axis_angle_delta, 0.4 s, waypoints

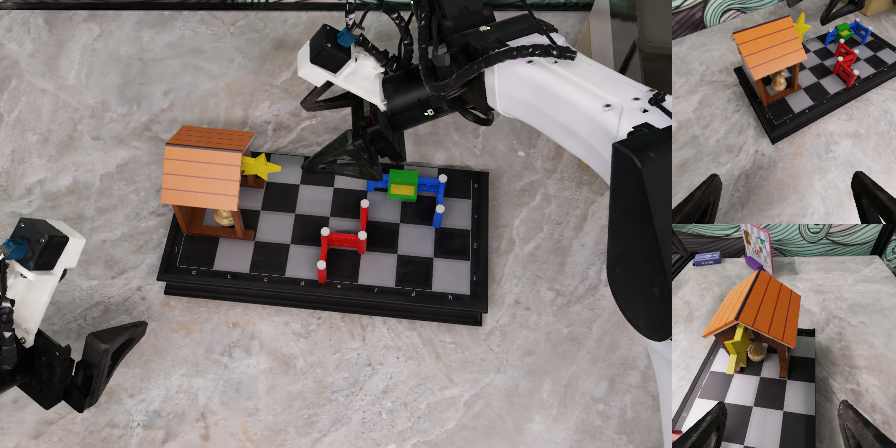R 428 23 133, -5 88 -47, 100 5 -3, 78. L 227 213 147, 68 -47 -56, -57 -82 -1, 92. Camera -24 -11 731, 50 1 -87, 1 -100 -1

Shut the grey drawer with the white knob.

right position: -3.3 -5.0 6.7; rotation: -0.19 -0.08 -0.98 20.7; gripper: 6.9
left position: 0.0 0.0 0.0; gripper: 9.2
